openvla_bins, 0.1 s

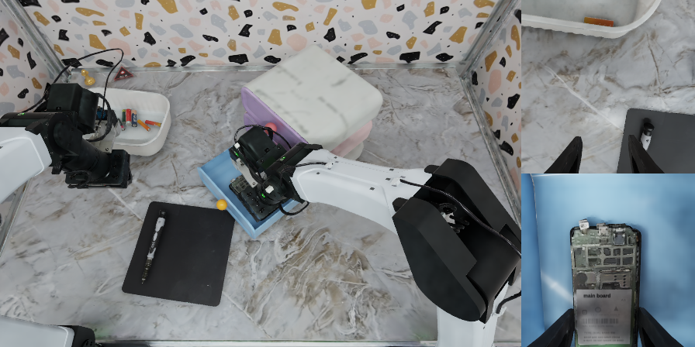R 2 55 735, -20 24 95, 77 -57 31, 56. L -293 10 684, 2 26 97, 100 0 -2, 44. Camera 697, -2 -50 -87

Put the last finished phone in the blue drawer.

128 128 128 128 128 128 131 128 128 128 128 128 128 124
